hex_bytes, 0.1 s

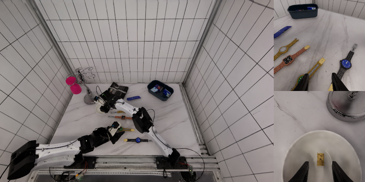R -296 828 531, -62 76 20, 33 1 95, 39. L -115 777 317, 71 42 56, 61 1 -79, 40. Camera 891, -1 75 66, 100 1 0

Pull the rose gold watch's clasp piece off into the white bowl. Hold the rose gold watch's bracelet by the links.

81F7F67778098228028F38008008008008008008CE
